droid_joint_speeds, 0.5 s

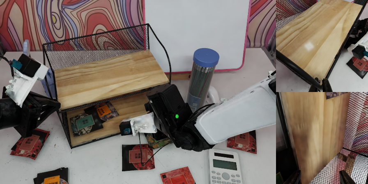R joints 42 106 45 20 18 -74, 362 -45 44, 74 26 -62, 59 18 79, 51. L joints -6 51 33 -18 31 21, 275 188 188, 64 -58 -51, -67 -75 1, 4. Camera -65 -5 572, 70 1 -71, -1 -100 -2

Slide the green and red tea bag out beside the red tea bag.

[0.05, -0.06, -0.15, 0.05, 0.04, 0.03, 0.45, 0.00, 0.00, 0.00, 0.00, 0.00, 0.00, 0.99]
